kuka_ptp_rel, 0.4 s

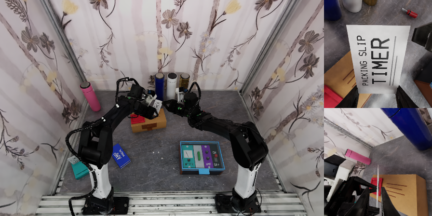R joints 29 111 74 18 -20 47, 464 28 195, 60 74 -31, 30 -56 -77, 19. L joints -16 111 90 -39 28 7, 435 96 141, 29 -56 -78, -58 -75 32, 55. Camera -116 62 882, 62 -2 -78, -1 -100 1

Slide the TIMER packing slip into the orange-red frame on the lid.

R: PTP_REL {A1 -0.06, A2 -0.16, A3 0.02, A4 0.09, A5 -0.10, A6 -0.02}
R: GRIP(19.5)
L: PTP_REL {A1 6.37, A2 2.92, A3 7.19, A4 -16.06, A5 -1.24, A6 21.25}
L: GRIP(52.5)
